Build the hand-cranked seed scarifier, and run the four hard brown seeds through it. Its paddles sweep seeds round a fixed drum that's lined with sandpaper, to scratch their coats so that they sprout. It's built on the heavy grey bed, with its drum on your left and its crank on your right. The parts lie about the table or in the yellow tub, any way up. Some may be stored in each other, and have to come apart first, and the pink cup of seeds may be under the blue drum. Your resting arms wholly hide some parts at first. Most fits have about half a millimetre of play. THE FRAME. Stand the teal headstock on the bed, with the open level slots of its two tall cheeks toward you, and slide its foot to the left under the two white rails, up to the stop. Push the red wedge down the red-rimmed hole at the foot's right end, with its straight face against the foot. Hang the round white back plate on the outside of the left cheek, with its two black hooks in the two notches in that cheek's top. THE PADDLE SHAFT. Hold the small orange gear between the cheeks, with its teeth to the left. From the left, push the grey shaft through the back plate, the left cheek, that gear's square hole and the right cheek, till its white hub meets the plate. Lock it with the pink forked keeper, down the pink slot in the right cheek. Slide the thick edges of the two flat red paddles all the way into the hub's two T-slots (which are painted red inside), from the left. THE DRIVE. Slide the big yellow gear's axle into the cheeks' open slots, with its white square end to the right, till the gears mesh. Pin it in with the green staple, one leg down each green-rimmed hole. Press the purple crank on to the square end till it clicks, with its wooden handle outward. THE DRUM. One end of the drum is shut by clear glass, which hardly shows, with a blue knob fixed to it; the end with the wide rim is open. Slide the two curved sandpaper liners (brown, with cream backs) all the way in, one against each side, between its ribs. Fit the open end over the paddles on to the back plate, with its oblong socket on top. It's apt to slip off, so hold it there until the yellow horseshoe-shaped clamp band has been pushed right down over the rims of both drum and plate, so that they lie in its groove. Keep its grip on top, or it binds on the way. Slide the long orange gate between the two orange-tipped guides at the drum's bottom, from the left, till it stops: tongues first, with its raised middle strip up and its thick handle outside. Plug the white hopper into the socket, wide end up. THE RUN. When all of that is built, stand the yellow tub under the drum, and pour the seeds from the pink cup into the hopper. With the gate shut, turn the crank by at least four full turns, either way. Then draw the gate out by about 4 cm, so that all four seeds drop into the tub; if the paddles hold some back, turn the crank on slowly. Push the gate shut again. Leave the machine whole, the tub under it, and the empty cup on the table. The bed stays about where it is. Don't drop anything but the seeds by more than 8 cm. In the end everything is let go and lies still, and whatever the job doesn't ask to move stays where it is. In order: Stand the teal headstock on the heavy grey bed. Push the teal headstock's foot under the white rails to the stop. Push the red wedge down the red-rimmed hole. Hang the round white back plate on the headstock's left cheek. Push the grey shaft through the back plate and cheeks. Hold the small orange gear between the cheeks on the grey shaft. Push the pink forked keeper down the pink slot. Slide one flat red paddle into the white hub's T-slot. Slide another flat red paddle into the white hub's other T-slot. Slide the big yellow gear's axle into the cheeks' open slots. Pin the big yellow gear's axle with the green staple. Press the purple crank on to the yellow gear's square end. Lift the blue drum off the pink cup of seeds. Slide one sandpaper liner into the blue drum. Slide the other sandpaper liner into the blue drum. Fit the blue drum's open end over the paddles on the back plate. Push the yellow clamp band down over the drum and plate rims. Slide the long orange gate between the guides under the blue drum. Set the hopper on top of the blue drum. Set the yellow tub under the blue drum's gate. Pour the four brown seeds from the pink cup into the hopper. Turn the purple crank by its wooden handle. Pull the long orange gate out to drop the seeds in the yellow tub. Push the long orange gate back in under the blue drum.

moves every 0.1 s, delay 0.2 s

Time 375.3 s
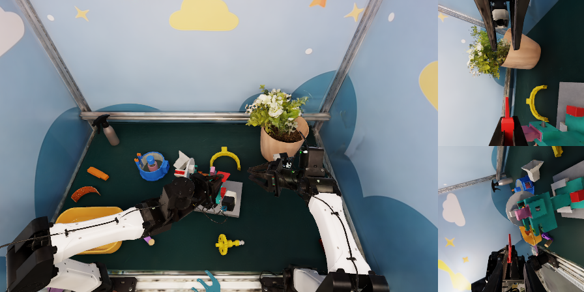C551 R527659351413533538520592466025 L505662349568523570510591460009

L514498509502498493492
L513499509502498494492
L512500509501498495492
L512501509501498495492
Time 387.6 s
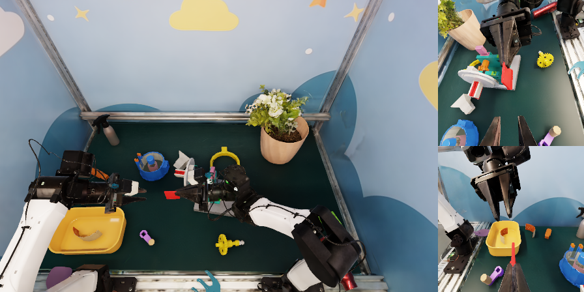C551 R468663335400501498498497600003 L447659331583551522507530405021

R487500498513498504498
R488502497511497504498
R488502498511498504498
R488501498511498504498
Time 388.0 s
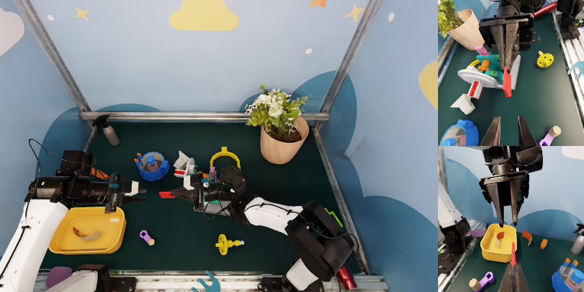C551 R465662334400497494495481598003 L447659331583551522507530405021

R489502497509498503498
R492502498505498502498
R495502500
R496504500
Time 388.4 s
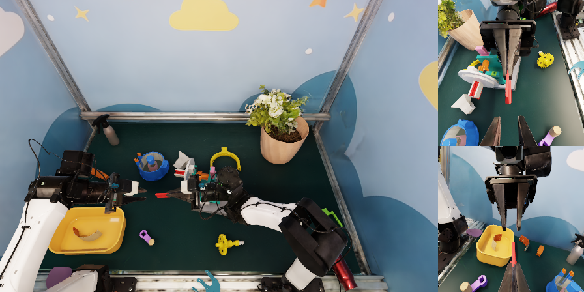C551 R463662333400495492494472596003 L447659331583551522507530405021

R496505500
R496506501
R497505500
R498502500
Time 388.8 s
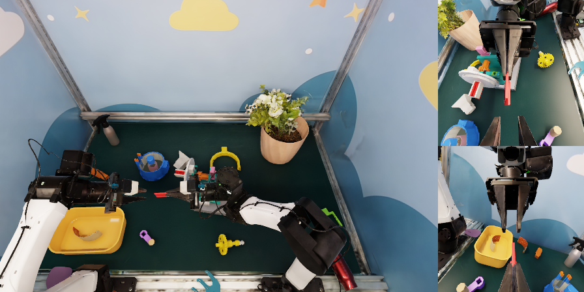C551 R462662333401494492494469595003 L447658331583551522507531405021

hold
hold
hold
hold
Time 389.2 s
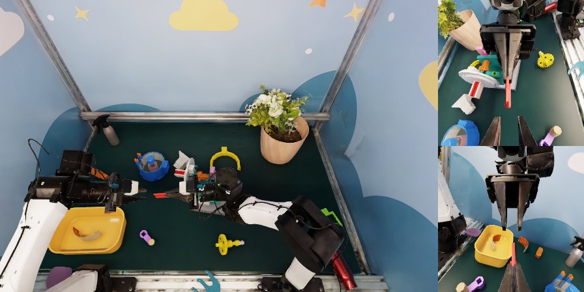C551 R461662333401494491494469595003 L447658331583551522507531405021

hold
L507505502
L514509504
L514509504
L514511504
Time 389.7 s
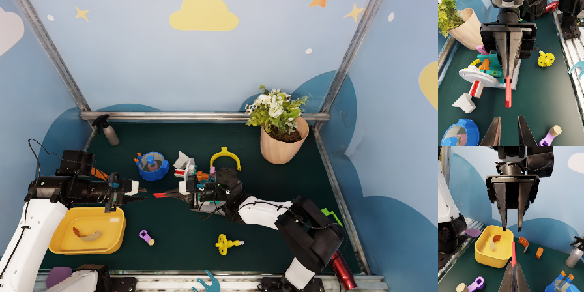C551 R461662333401494491494469595003 L447659331582552523507530405021

L512509506
L512510505
L511509505500499500500
L507507505
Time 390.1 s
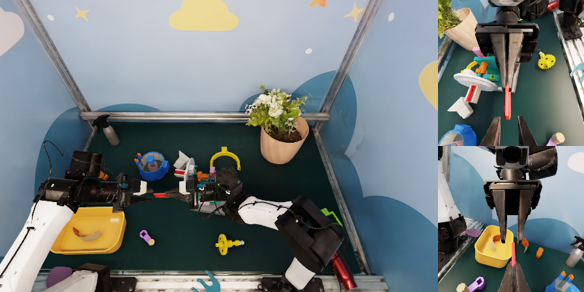C551 R461662333401494491494470595003 L451661332582552521506530405021

L507506504
L508508503
L509510502
L509510502
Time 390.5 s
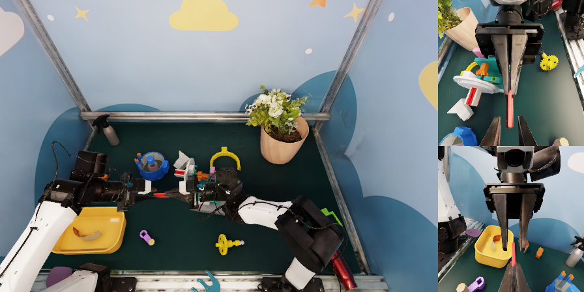C551 R461662333401494491494470595003 L454662333582552522507530405021

L506508502
L504506502
L503505501
L503505500
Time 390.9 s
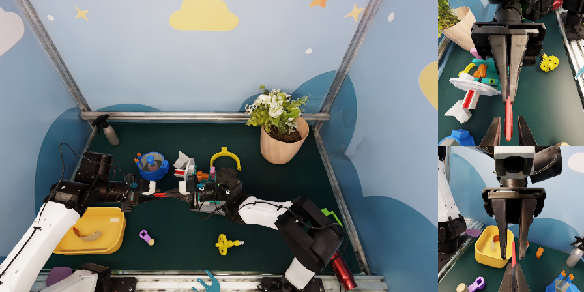C551 R461662333401494491494470595003 L455664334582553522507530405021

L502505500
L502505499
L502504499
L501502499
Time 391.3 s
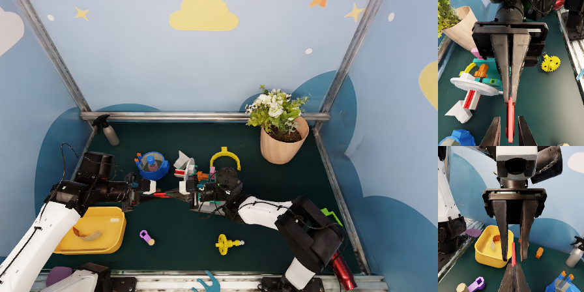C551 R461662333401494491494470595003 L456664334582552523507530405021

hold
hold
hold
hold
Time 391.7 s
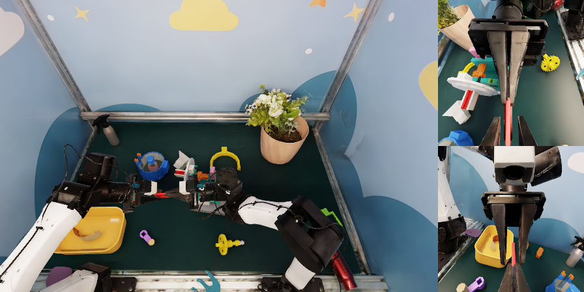C551 R461662333401494491494470595003 L456665334582552522507529405021

hold
hold
L500500500500500500478
L500500500500500500478
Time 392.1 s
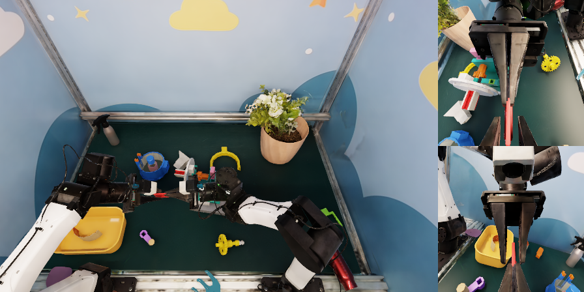C551 R461662333401494491493470595003 L456665334582552522507530405021

L500500500500500500493
hold
hold
hold
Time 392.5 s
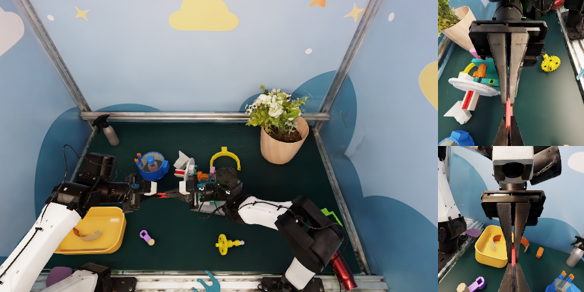C551 R461663333401494491493470595003 L456665334582552522507530405003

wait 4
R500500500500500500514
R500500500500500500513
R500500500501501500510
hold
hold
hold
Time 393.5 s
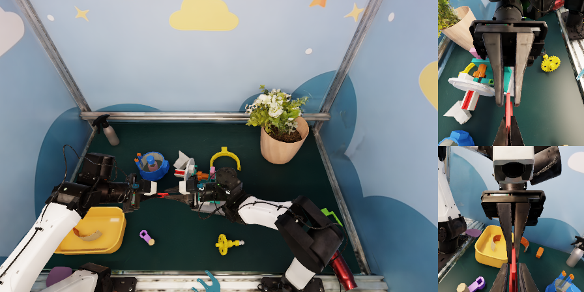C551 R461663333401494491493470595014 L456665334582552522507530405003

R509501502
R517501504
R517501503
R521500502
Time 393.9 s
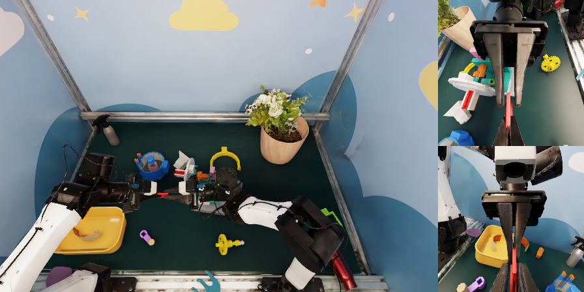C551 R461663333401494491493470595014 L456665334582552522507530405003

R521496499
R522495498
R520495498
R515496497
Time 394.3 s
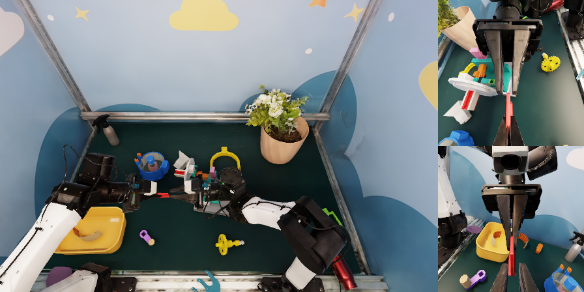C551 R466664335400495492494471595014 L456665334582552522507530405003

R514496497
R514496497
R516495498
R516495498
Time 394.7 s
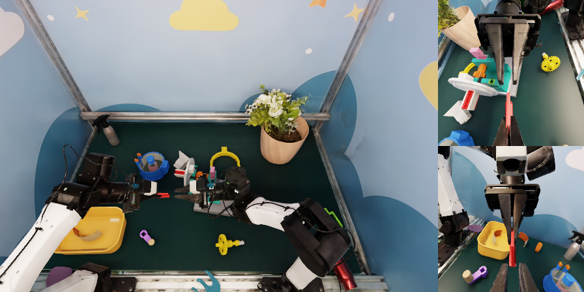C551 R469664335400496492493470595014 L456665334582552522507530405003

R515495498
R511495498
R509495497
R507495497
